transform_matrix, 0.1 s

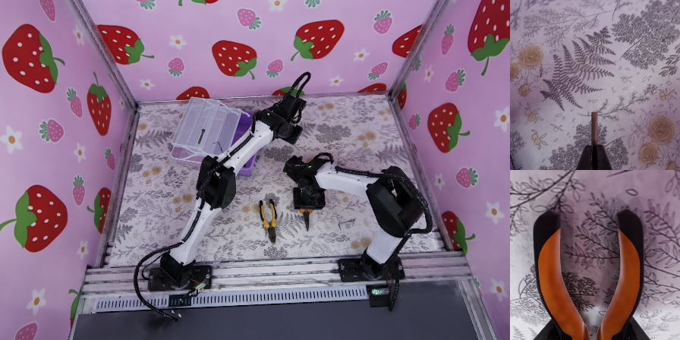R 217 -124 19, -1 -1 -100, -7 -100 1, 47. L 473 -92 112, 44 -36 -82, -63 -78 1, 4. Camera -166 48 971, 50 0 -87, -4 -100 -3
right matrix: 0.998 -0.068 -0.014 0.217 -0.068 -0.998 -0.009 -0.124 -0.014 0.010 -1.000 0.019; gripper: 0.047
left matrix: 0.641 -0.627 0.444 0.473 -0.511 -0.779 -0.363 -0.092 0.574 0.006 -0.819 0.112; gripper: 0.004

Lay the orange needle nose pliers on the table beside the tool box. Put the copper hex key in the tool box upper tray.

right gripper: 0.041
left matrix: 0.645 -0.626 0.438 0.473 -0.516 -0.780 -0.355 -0.092 0.564 0.002 -0.826 0.103; gripper: 0.000
